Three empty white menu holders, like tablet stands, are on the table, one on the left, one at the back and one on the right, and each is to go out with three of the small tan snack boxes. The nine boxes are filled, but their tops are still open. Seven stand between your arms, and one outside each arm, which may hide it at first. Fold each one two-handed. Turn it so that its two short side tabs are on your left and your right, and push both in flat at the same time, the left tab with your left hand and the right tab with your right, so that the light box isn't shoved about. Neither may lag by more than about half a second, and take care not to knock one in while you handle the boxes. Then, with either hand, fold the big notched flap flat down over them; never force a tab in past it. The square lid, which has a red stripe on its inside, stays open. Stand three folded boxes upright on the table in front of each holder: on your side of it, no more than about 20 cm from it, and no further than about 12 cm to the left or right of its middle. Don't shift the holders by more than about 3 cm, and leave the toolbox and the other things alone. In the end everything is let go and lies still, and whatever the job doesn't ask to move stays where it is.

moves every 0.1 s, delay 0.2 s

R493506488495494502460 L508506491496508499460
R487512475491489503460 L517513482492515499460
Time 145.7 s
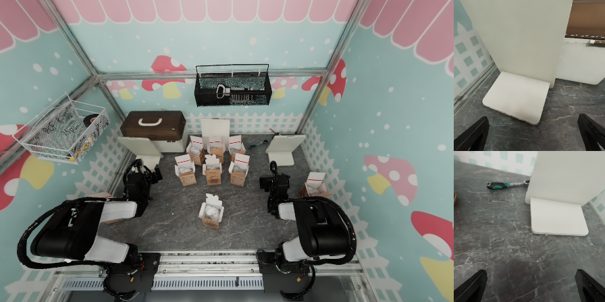C550 R561686362514545588598479495094 L396673367472527592596501529094

R478508464490483504460 L525510474492522498460
R474502461490480505460 L529503473494526498460
R470498462491477505460 L531499475495528499461
R468500462491476505480 L534500476495529499480
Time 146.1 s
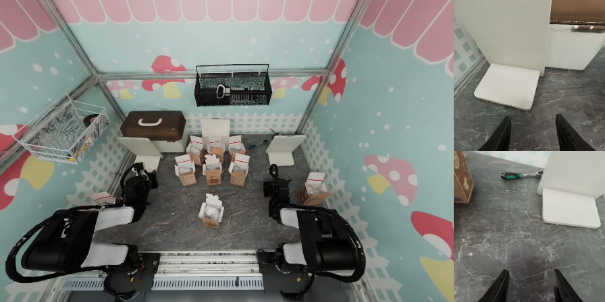C550 R556687355503550586598483506036 L400675361485532593599500516036

R465505459490475504500 L536503475494530499500
R463507458489474504500 L536506474494530499500
R462505459490473504500 L536506473494530500500
R460503460490473504500 L536506473495530500500
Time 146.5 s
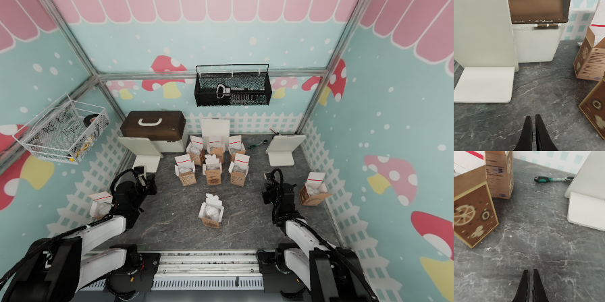C550 R547683345482553583595489528002 L408673354510534594599498490002

R460497462493473504500 L536500476496530500500
R460489465495472504500 L535495478498530500500
R461482467498473504500 L534493478498530501500
R461479467499473504500 L533488479500529501500
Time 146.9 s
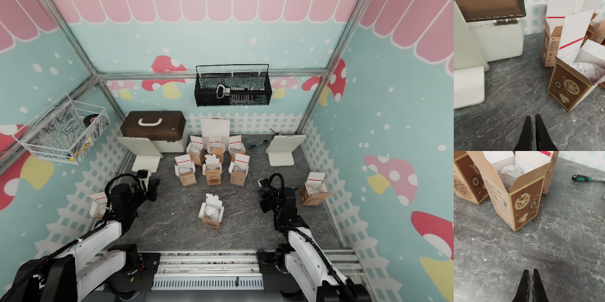C550 R537682335461556573586495550002 L417673347535537586593497464002

R462482465499473504500 L533488478500529501500
R464486464498474504500 L533492475499530501500
R465488464498474504500 L534496473498530500500
R465486464499474504500 L535498472497530500500
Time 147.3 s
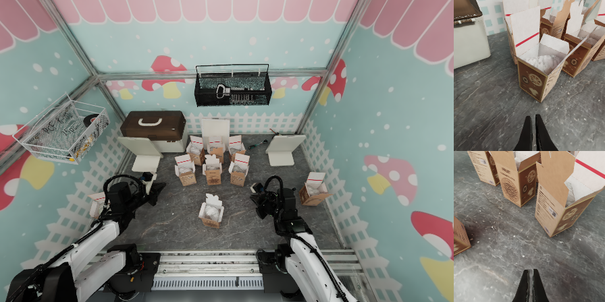C550 R526677326442555560571498570002 L426671341556539573580496441002

R466486466499475503500 L534499472497530500500
R466486468500476503500 L534497471497530500500
R468486474501478504500 L532495471498530500500
R470486479503481505500 L531494470498529500500
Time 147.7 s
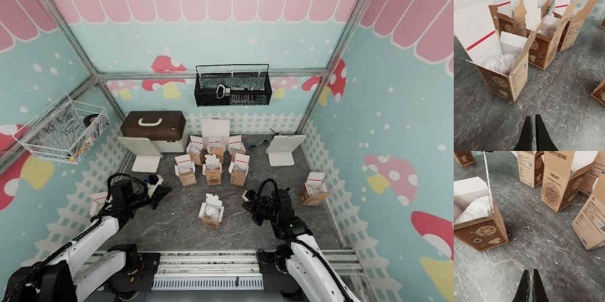C550 R515675315427554542552502586002 L434672334573541555562494422002

R473485486504484504500 L530495470498529500500
R475484491506486504500 L530495470498529499500
R479485496505490504500 L529495470498528499500
R482486499505492503500 L528494470498528499500
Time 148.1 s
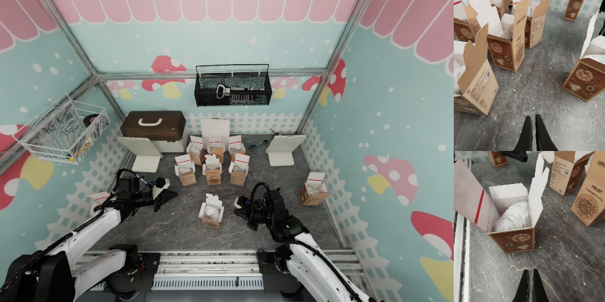C550 R506674308419552527534504594002 L443671327584544532539494408002

R485489501504494503500 L528494470499527499500
R488491502504496502500 L528493471499527499500
R490493503504498502500 L528495473499526499500
R492494503503499501500 L526494477499523499500
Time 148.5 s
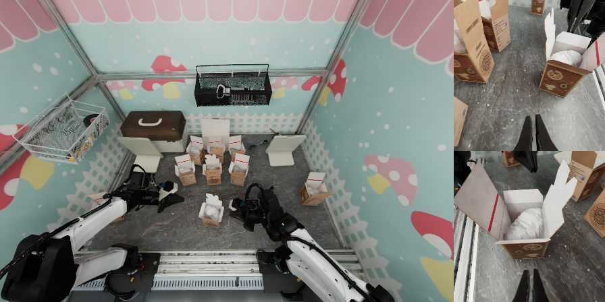C550 R501674306417552521526503597002 L451671320589546509513493401002

R494493504503499501500 L521495481499519499500
R496495504 L517497486500514499500
R496495503 L515499490500511499500
R496494503 L513500493501508500500
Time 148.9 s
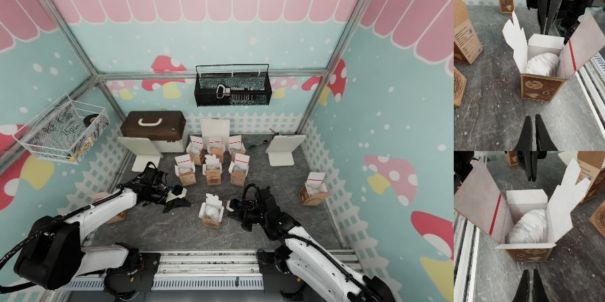C550 R500675306417553519524503597002 L459671315587548490491495401002

R496495503 L511499495501507500500
R497496503 L510499498502505500500
R497497502501500501500 L510500500502505501500
R497498501 L510501500502505501500
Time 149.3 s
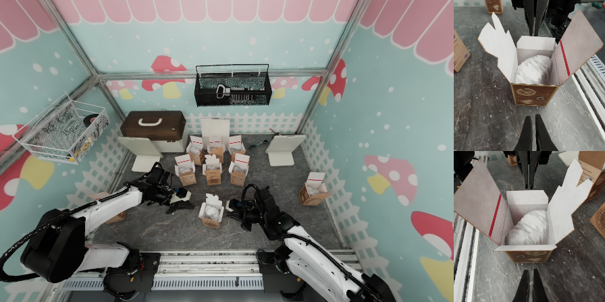C550 R499675306417552519523502597002 L462672313586548483483495402002

R497498501 L509500501502504501500
R498498501 L506499501502503500500
R499498501 L504498501
R499498501 L502497501
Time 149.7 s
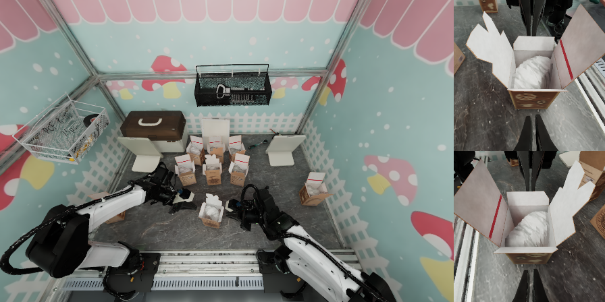C550 R498675306417552518523502597002 L465673313584550480479497402002

R499498501 L502497500
L502497500
L502497500
L502497499
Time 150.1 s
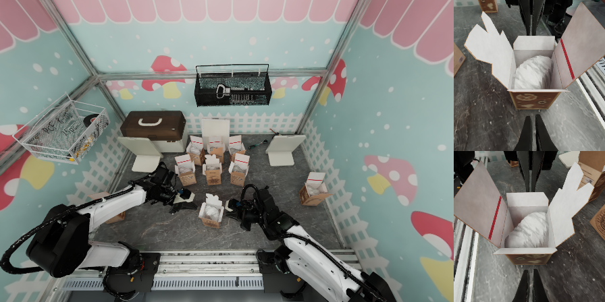C550 R498674306417552519523502597002 L465674313584550481479498402002

L501498498
L500499498
L500500498
hold
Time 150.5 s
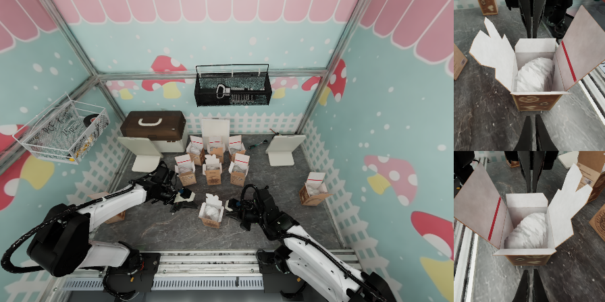C550 R498674306417552519523502597002 L465673314584550481478500402002

hold
hold
R496498502 L504502496499498500500
R492496504501502500500 L508505494499496501500
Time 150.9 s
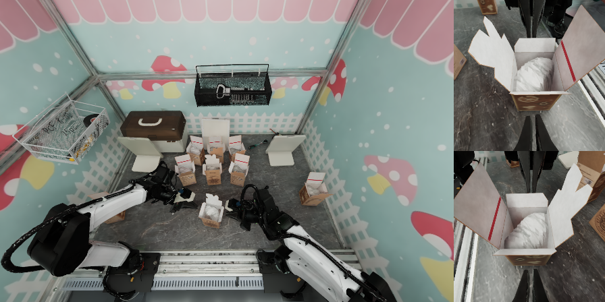C550 R498674306417552519523502597002 L465673313584550480478499403002

R489494504 L512500494500497500500
R487491505 L513492499502497500500
R489488506500501500500 L513482506505497499500
R489485506499501500500 L512478508506497498500
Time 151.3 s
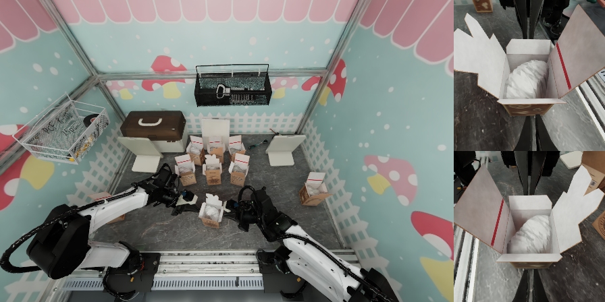C550 R496674305417552518523502597002 L468674310584550478477496403002

R492487505500500500500 L508483506504498499500
R495493501 L504492501501499500500
R498498500 L501497500
hold
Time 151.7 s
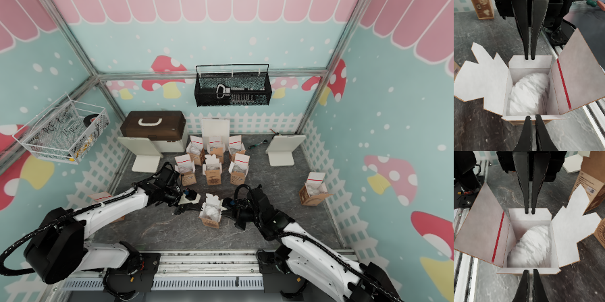C550 R493671306417552518522501597002 L471670310584550479477498403002

R493492507501501501500 L506495505502497499500
R486486512503502503500 L514490508504496498500
R481485513504502503500 L518491507505497498500
R479485512504501503500 L519493506505497498500
